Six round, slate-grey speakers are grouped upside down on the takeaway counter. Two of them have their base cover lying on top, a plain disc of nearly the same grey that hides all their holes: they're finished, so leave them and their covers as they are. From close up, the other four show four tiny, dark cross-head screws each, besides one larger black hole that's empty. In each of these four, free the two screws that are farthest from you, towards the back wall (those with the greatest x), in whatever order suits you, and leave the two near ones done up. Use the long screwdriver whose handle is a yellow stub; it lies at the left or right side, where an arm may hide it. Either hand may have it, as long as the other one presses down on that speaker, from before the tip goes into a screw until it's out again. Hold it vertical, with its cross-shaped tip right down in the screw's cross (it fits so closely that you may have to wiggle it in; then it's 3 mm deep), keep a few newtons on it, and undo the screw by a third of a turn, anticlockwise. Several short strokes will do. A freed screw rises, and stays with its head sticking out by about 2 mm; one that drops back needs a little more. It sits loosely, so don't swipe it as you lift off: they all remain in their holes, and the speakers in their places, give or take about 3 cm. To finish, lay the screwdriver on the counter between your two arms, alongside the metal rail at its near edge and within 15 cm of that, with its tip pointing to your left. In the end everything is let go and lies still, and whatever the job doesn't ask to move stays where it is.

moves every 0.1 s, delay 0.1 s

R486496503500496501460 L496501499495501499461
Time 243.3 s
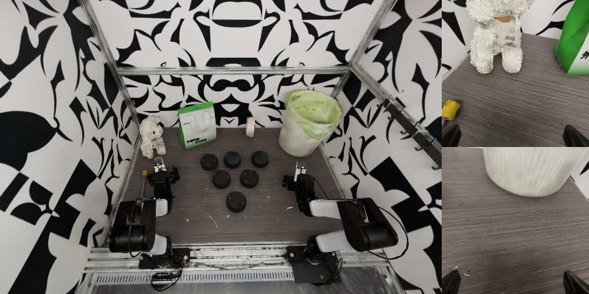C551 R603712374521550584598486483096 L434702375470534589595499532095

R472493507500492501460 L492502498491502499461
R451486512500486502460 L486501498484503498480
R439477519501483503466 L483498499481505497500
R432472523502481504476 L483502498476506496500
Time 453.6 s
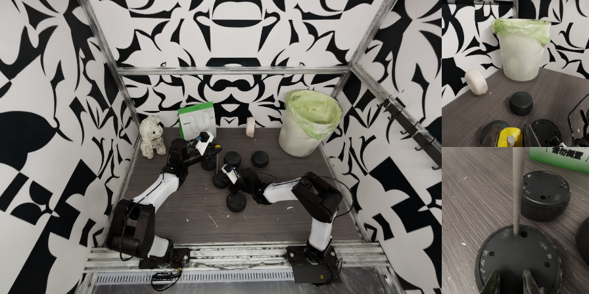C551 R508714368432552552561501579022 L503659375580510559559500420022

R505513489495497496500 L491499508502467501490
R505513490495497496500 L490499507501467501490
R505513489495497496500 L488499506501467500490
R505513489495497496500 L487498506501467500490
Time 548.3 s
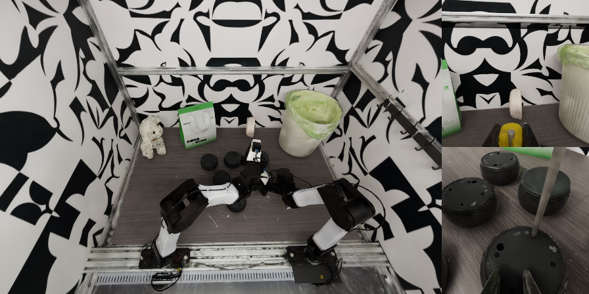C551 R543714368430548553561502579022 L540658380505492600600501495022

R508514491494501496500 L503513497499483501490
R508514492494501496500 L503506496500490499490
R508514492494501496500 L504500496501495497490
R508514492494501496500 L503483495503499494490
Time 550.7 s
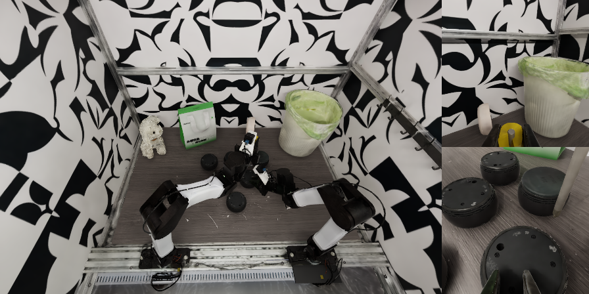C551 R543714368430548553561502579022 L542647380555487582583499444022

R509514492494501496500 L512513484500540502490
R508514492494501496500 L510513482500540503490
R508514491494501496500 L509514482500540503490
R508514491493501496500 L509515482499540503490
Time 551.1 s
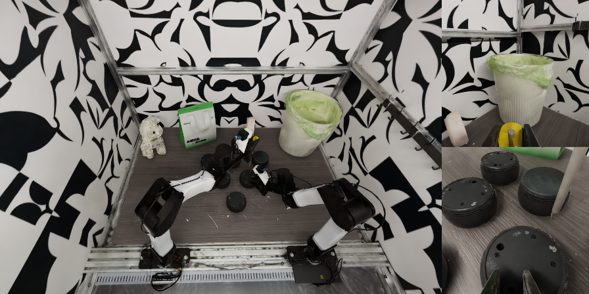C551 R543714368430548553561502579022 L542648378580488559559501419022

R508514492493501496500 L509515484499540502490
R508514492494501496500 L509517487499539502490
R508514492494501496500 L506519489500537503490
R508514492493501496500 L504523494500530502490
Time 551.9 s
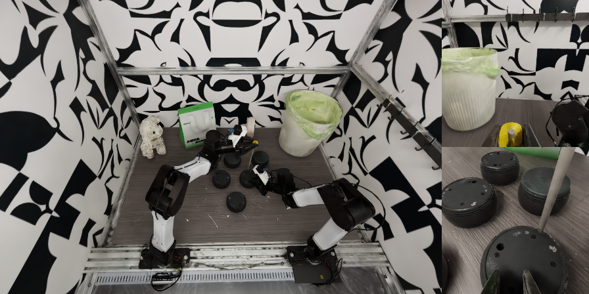C551 R543714368430548553561502579022 L542654376599491511511501401022

R508514492494501496500 L501508501
R508514492494501496500 L501509503
R508514492493501496500 L501510505
R508514492494501496500 L501510505
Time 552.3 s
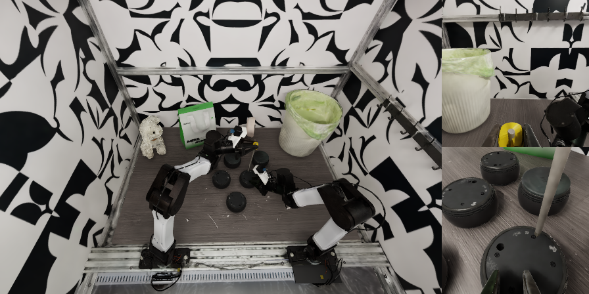C551 R543714368430548553561502579022 L542654375599490507507503400022

R508514492494501496500 L500508505
R508514492494501496500 L499504503
R509514492494501496500
R509514492494501496500
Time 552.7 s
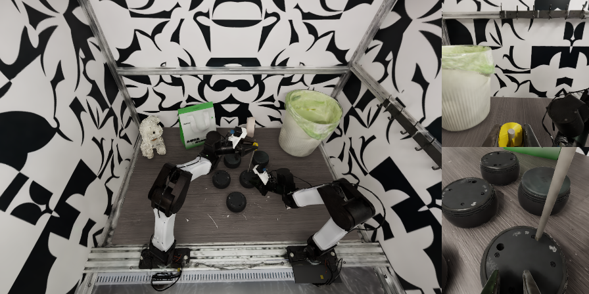C551 R543714368430548553561502579022 L542656376599491507508502400022

R508514492494501496500
R507514491494501496500
R508514491494501496500
R508514492494501496500 L499503502499498501490
R509515492493501496500 L498505505498496502490
R508514492494501496500 L498505504498496502490
R508514492494501496500 L498505504498496501490
R508514491494501496500 L498504503499497501490
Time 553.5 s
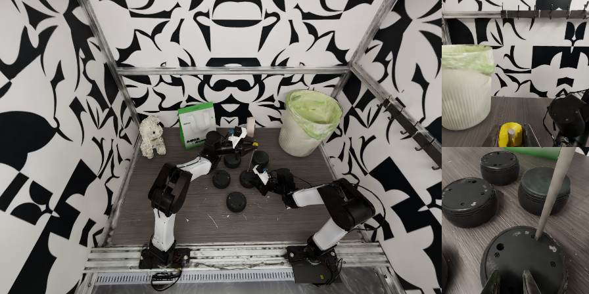C551 R543714368430548553561502579022 L542656376599491509509501400022

R508514492493501496500 L498503502
R509514492493501496500 L498503502
R508514492494501496500 L498504502
R508514491494501496500 L498505502
R508514491494501496500 L499507501
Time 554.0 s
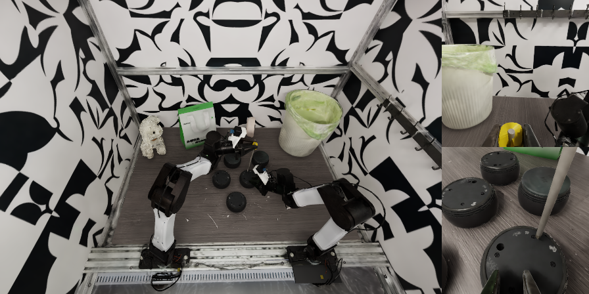C551 R543714368430548553561502579022 L542656377599491510510501400022

R508515492493501496500 L500513500496499503490
R508514492494501496500 L501520500494500504490
R508514492494501496500 L505517502492501505490
R508514492494501496500 L510515504490501506490
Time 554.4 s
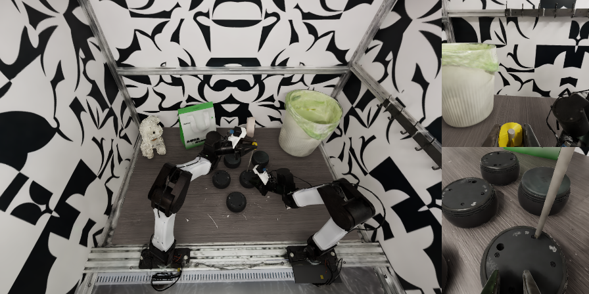C551 R543714368430548553561502579022 L542658378599492511511500401022

R508514492493501496500 L500510507491502500490
R508514492493501496500 L490507510493502495490
R508514492494501496500 L488512498499501494490
R508514492494501496500 L489517486504501496490
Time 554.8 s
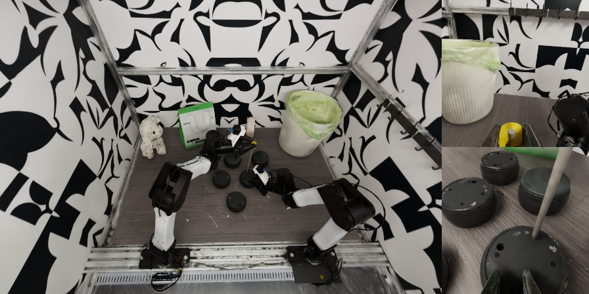C551 R543714368430548553561502579022 L540658380599490512512495401022

R508514492494501496500 L503522476505502505490
R508515492493501496500 L516528475503502513490
R508514492494501496500 L523525489496502516490
R508514492494501496500 L526522500489502516490
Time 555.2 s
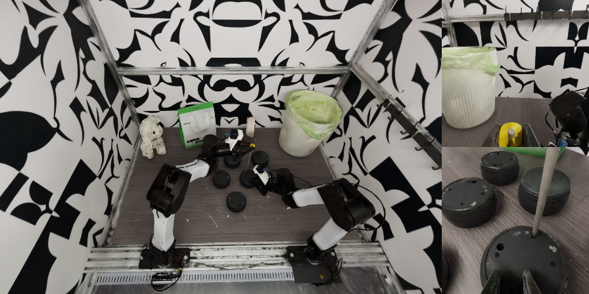C551 R543714368430548553561502579022 L541658375599491511512506401022

R508514492494501496500 L514514516485502509490
R508514492493501496500 L502507524484501501490
R508514492494501496500 L489507517490501493490
R508514492494501496500 L478506508496501489490
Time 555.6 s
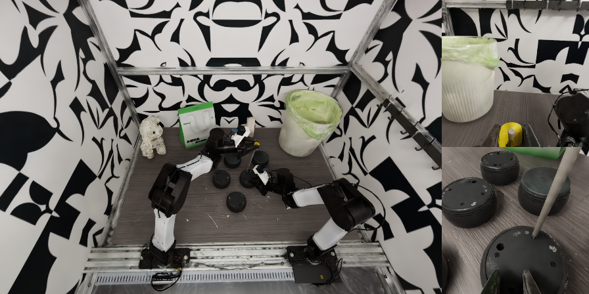C551 R543714368430548553561502579022 L543658380599495513512495401022

R508514492494501496500 L485513490503501492490
R508514492494501496500 L495517475508502497490
R508514492494501496500 L511521472506502507490
R509514492494501496500 L523525475502502515490
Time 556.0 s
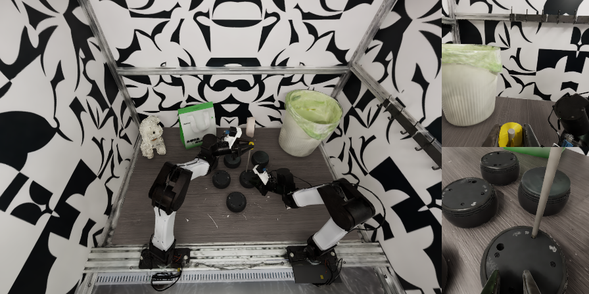C551 R543714368430548553561502579022 L539658377598487512513500401022

R509514492494501496500 L527521490494502516490
R508514492494501496500 L526516503488503514490
R508514491494501496500 L511511514485503507490
R508514491494501496500 L500509517486503501490
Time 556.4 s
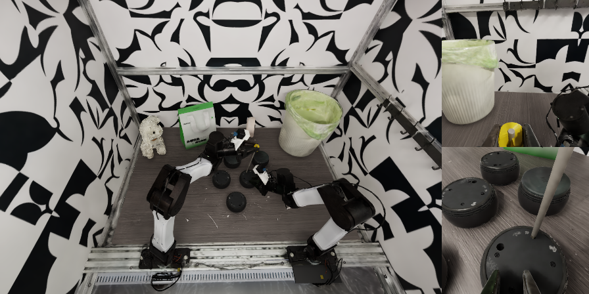C551 R543714368430548553561502579022 L545658377599497512512501401022

R508514492494501496500 L493508514488502496490
R508514492494501496500 L493504510491503496490
R508514492494501496500 L493505500496503496490
R508514492494501496500 L494506493501503497490
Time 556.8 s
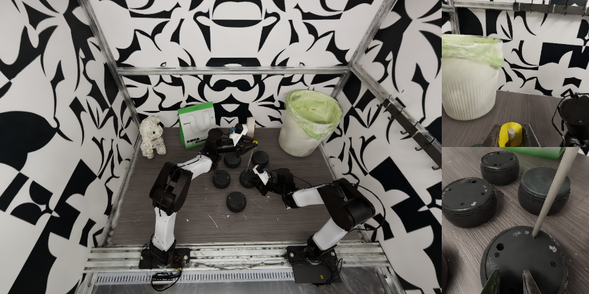C551 R543714368430548553561502579022 L543658381599495514514493401022

R508514492494501496500 L493506489504503497490
R508514492494501496500 L493506488504502497490
R508514492494501496500 L500504488504502500490
R509514492494501496500 L506501488504502502490
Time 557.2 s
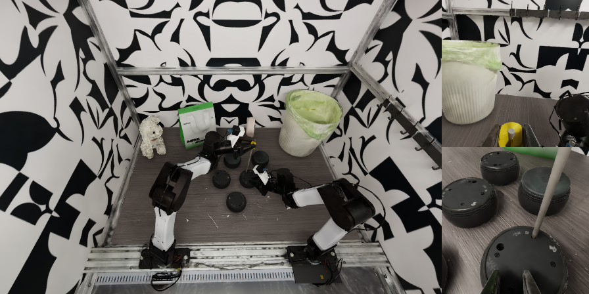C551 R543714368430548553561502579022 L541658379599490512512497401022

R509514492494501496500 L507501490503502503490
R508514492494501496500 L505501492503502502490
R508515491493501496500 L503501493
R508514491494501496500 L503501494
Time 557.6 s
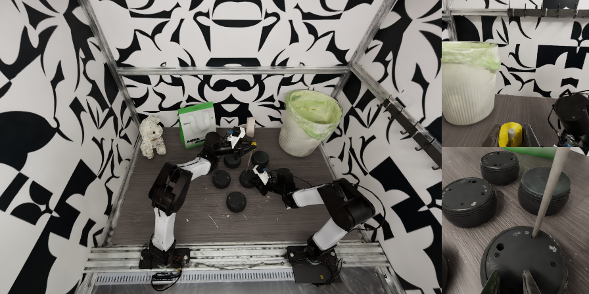C551 R543714368430548553561502579022 L541658378599491512512499401022

R508514492494501496500 L503501494
R508514491494501496500 L503501494
R508514492493501496500 L503501495
R508514492493501496500 L502501496
R508514492494501496500 L501501497
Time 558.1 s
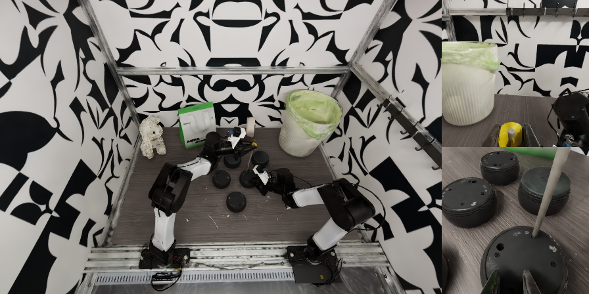C551 R543714368430548553561502579022 L542658378599492511511500401022

R508515492494501496500 L501501498
R508514492494501496500
R508514492494501496500
R508514492494501496500
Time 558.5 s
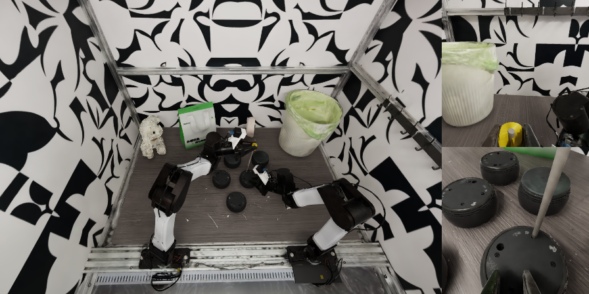C551 R543714368430548553561502579022 L542658377599492510510501401022

R508514492494501496500 L499505501496499501490
R508514492494501496500 L498508503494499502490
R508514492494501496500 L499513505492492503490
R508514492494501496500 L500518508491484503490
R508514492494501496500 L499520510491477504490
R509514492494501496500 L498521512490473504490
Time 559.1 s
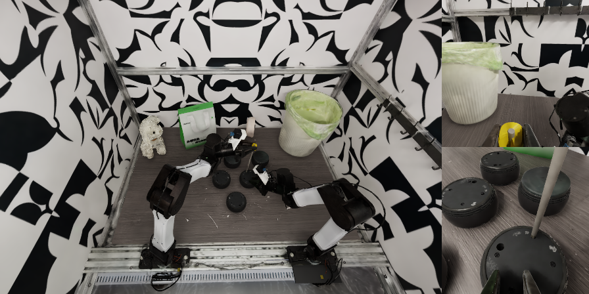C551 R543714368430548553561502579022 L542658377597492521521502402022

R509514492494501496500 L496522514490471504490
R508514492494501496500 L495524515490469504490
R508514491494501496500 L494524515490469504490
R508514491494501496500 L493525514490468505490
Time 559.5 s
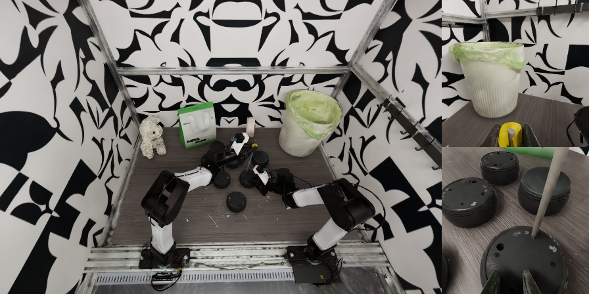C551 R543714368430548553561502579022 L542658377590492543543502410022

R508514492494501496500 L492525514490468505490
R508515492493501496500 L491525514490468505490
R508514492494501496500 L489525513490468504490
R508514492494501496500 L488525512491467504490
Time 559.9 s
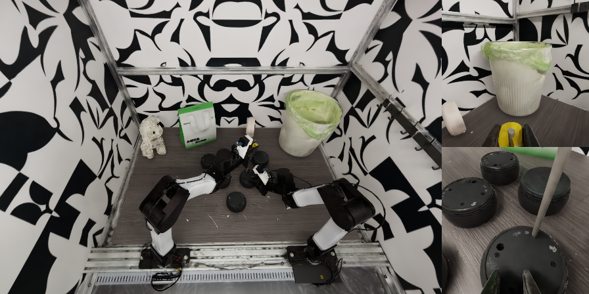C551 R543714368430548553561502579022 L543658378572492569569503428022

R508514492494501496500 L487524511492467504490
R509515492494501496500 L487523510492467504490
R508514492494501496500 L487522510493468503490
R508514491494501496500 L487521510494467503490
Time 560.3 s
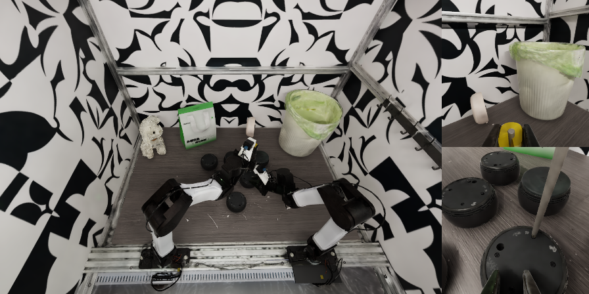C551 R543714368430548553561502579022 L542658378553492584585503447022

R508514491494501496500 L490520510495468503490
R508514492494501496500 L491519510495468503490
R509514492494501496500 L495518508496474503490
R508514492494501496500 L499517507496480503490
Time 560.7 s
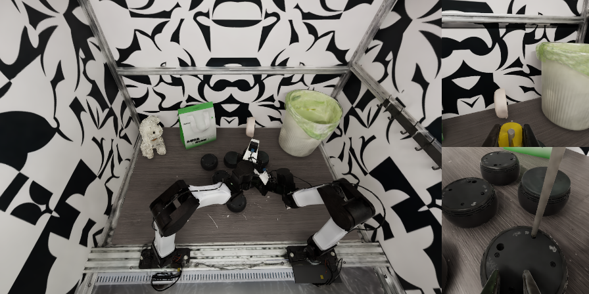C551 R543714368430548553561502579022 L541658379525492596597502475022

R508514492494501496500 L499513506497487501490
R508514491494501496500 L498508506498491499490
R508514492494501496500 L498505505499495498490
R508514492494501496500 L498502505499496497490
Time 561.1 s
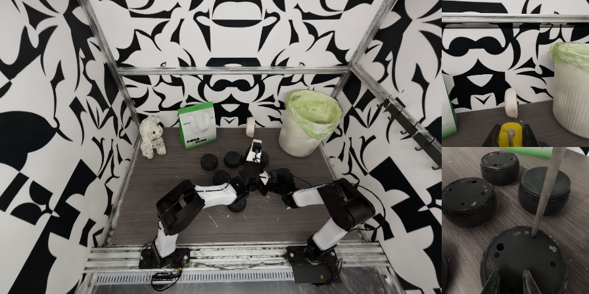C551 R543714368430548553561502579022 L541657379517493598598502483022

R509514492494501496500 L495452502505497489490
R509514492494501496500 L492402499510498481490
R508514492494501496500 L495434501506498487490
R508514491494501496500 L497480501501499495490
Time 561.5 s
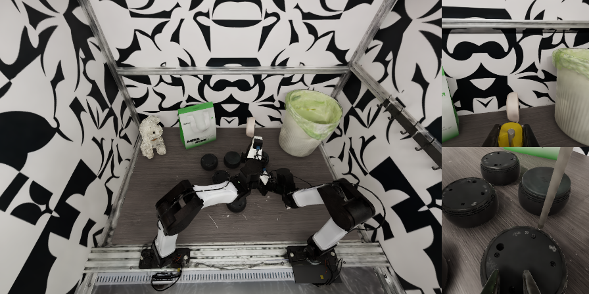C551 R543714368430548553561502579022 L541644380514487598599496485022

R508514492494501496500 L498516501497499501490
R508514492494501496500 L504530504496499504490
R508514492494501496500 L504519504497500501490
R508514492494501496500 L504508503
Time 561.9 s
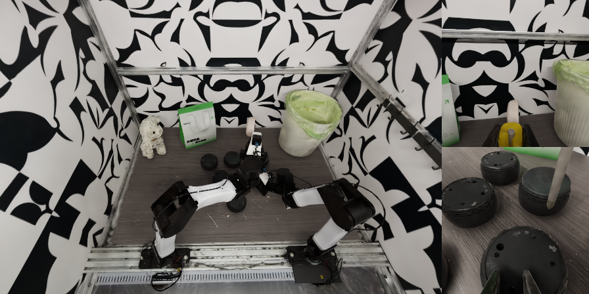C551 R543714368430548553561502579022 L540647379514490599599499486022

R508514492494501496500 L503504503
R508515492494501496500 L503504503
R508515492494501496500 L509503501500507497490
R509514492494501496500 L515501499500514498490
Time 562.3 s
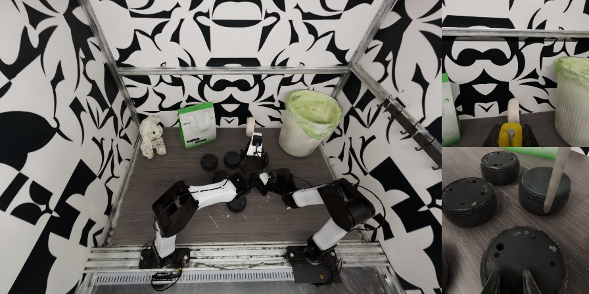C551 R543714368430548553561502579022 L540648379514490598599499486022

R508514492494501496500 L519500497501522498490
R508514492494501496500 L520501495501528499490
R508514491494501496500 L517499494501530499490
R508514492494501496500 L515492492502531498490
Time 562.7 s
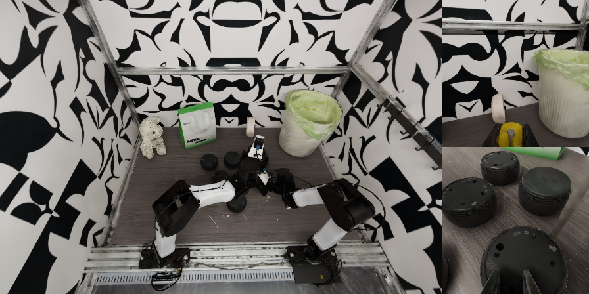C551 R543714368430548553561502579022 L546654379535493593594502465022

R508514492494501496500 L515486490503531496490
R509514492494501496500 L514484488504531496490
R509514492494501496500 L510492491503525496490
R508514492494501496500 L505499494502519496490
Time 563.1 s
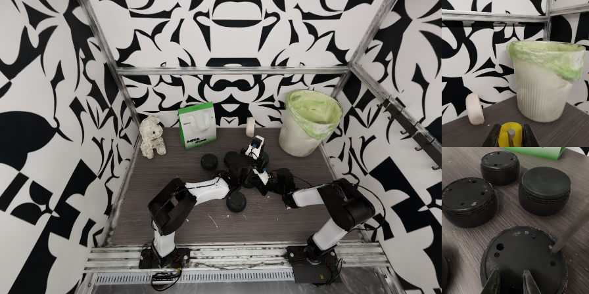C551 R543714368430548553561502579022 L549657378558496581581503442022

R508514491494501496500 L502494494503512495490
R508514492494501496500 L502493495502508496490
R508514492494501496500 L501493496501505496490
R508514492494501496500 L500494498501503497490
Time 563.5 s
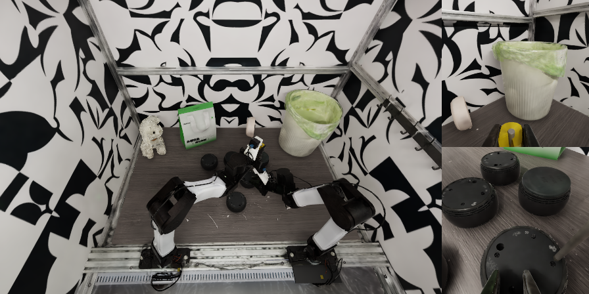C551 R543714368430548553561502579022 L550657377565493576576502435022

R508514492494501496500 L498493499501502497490
R508514492494501496500 L498492500501501497490
R508514492494501496500 L498492500501501497490
R508514492494501496500 L497492501501500497490
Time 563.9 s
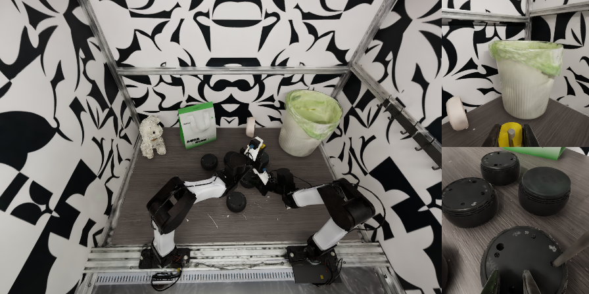C551 R543714368430548553561502579022 L551658377567494574575501433022

R508514492494501496500 L498492500502500497490
R509514492494501496500 L499493499
R509515492494501496500 L499495499
R508514492494501496500 L499497500
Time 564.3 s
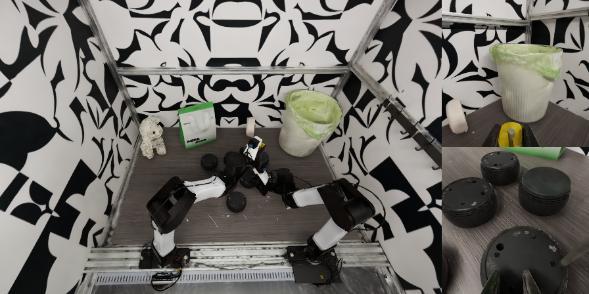C551 R543714368430548553561502579022 L550656377566491574575500433022

R508514491494501496500
R508514491494501496500
R508514492494501496500
R508515492494501496500 L502501504498499502490
R508514492494501496500 L505503507496499504490
R508514492494501496500 L504504506496499504490
R508514492494501496500 L502502505497499503490
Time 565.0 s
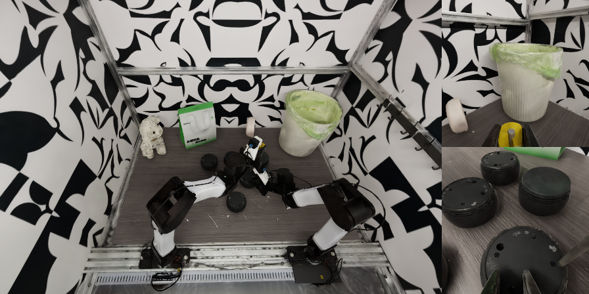C551 R543714368430548553561502579022 L551657377567493574575500433022

R508514492494501496500 L501502504498499502490
R508514492494501496500 L501501504
R509514492494501496500 L501500503
R509514492494501496500 L501500503
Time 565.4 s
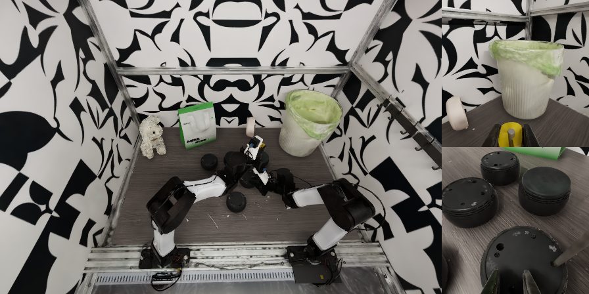C551 R543714368430548553561502579022 L551657378567494574575501433022

R508514492494501496500 L501499503
R508514491494501496500 L500498503
R508514491494501496500 L500500503
R508514492494501496500 L500503502499499501490
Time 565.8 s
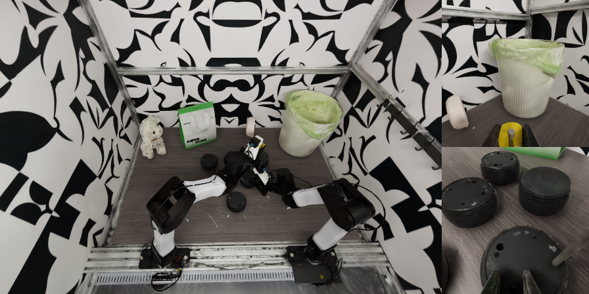C551 R543714368430548553561502579022 L551657378567496575575501433022

R508514492494501496500 L501514502496499504490
R508514492494501496500 L502525502494500506490
R508514492494501496500 L505525505493499508490
R508514492494501496500 L508526509492499510490
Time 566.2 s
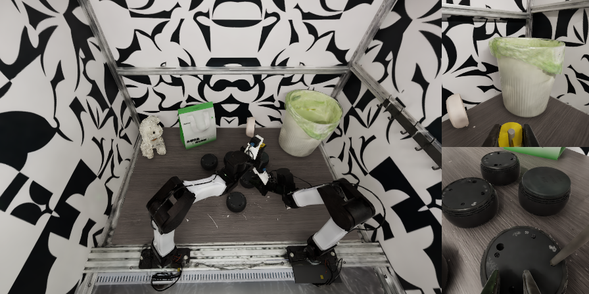C551 R543714368430548553561502579022 L551658378567497575575501433022

R509514492494501496500 L512521499498500510490
R509514492494501496500 L515516487504501508490
R508514492494501496500 L502517483505501501490
R508514491494501496500 L489519483505501496490
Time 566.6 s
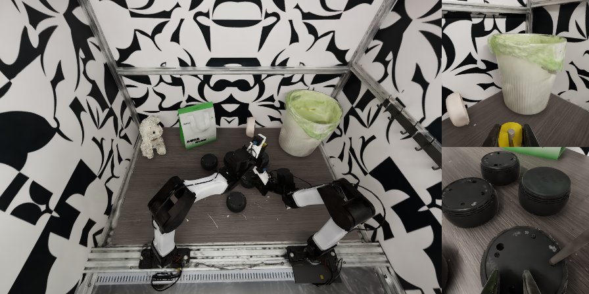C551 R543714368430548553561502579022 L553658378567499574574504433022

R508514492494501496500 L481525497496500495490
R508514492494501496500 L480532508487500497490
R508514492494501496500 L490534520483500504490
R508514492494501496500 L500534523482500512490
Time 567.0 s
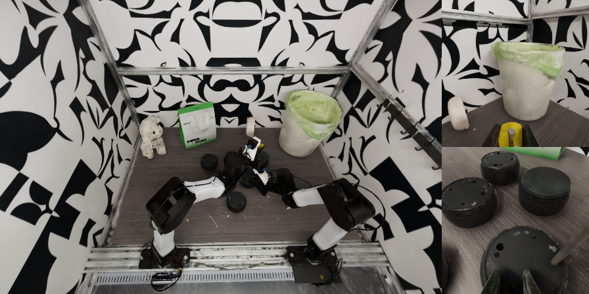C551 R543714368430548553561502579022 L548658379565493575575496434022

R508514492494501496500 L516528512490500517490
R508514492494501496500 L526522501498500519490
R508514492494502496500 L520518486506501513490
R509514492494502496500 L513514475511501506490
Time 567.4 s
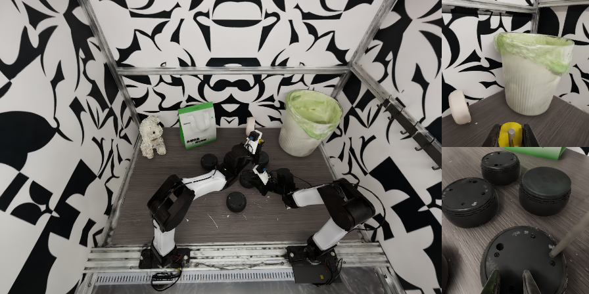C551 R543714368430548552561502580022 L552658382566502575575500434022

R509514492494502496500 L499518476508501499490
R509514492494502496500 L486522481503500494490
R509514492494502496500 L483525497493500496490
R509514493494502496500 L486531509484500499490
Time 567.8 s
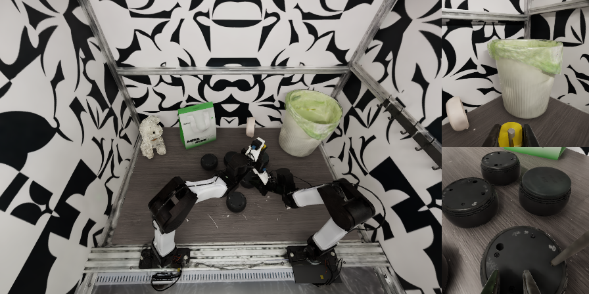C551 R543714368430548552561502580022 L550658376566492575575502434022

R509514493494502496500 L499531514482500507490
R509514493494502496500 L512530513483501514490
R509514493494502496500 L523524501492502517490
R509514492494502496500 L526518492501502516490
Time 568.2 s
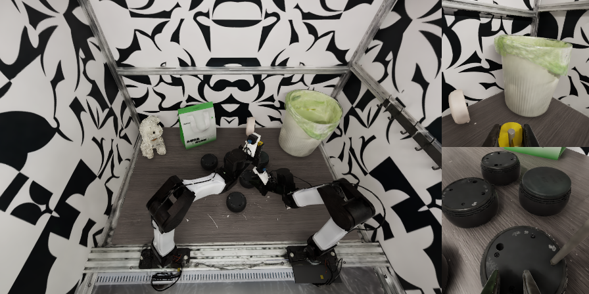C551 R543714368430548552561502580022 L550658382565501576576496435022

R509514493494502496500 L514518487504502509490
R509514493494502496500 L506515487505502504490
R509514493494502496500 L497513491504501499490
R509514493494502496500 L493512492504500498490
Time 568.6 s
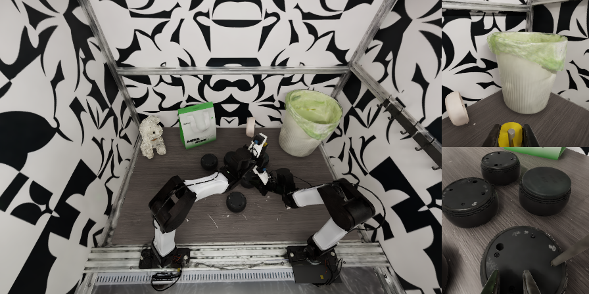C551 R543714368430548552561502580022 L553658379566500575575502434022

R509514493494502496500 L495512492
R509514493494502496500 L495508496500500499490
R509514493494502496500 L495503500499500499490
R509514493494502496500 L495504500
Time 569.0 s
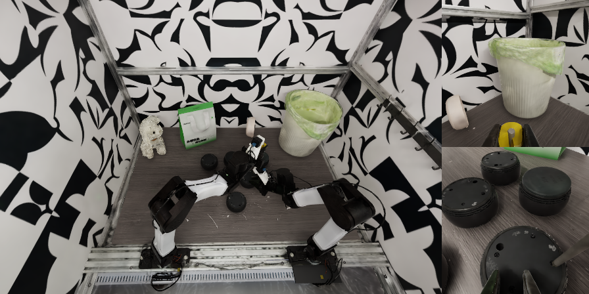C551 R543714368430548552561502580022 L552658378566496575575502434022

R510514493494502496500 L496504500
R509514493494502496500 L496504499
R509514493494502496500 L497504498
R509514492494502496500 L497504498
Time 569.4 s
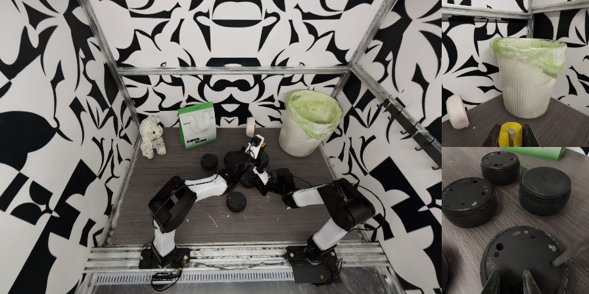C551 R543714368430548552561502580022 L552658379566496575575500434022

R509514493494502496500 L497504498
R509514492494502496500 L497504498
R509514492494502496500 L498504498
R509514493494502496500 L499504499
R509514493494502496500 L500504499
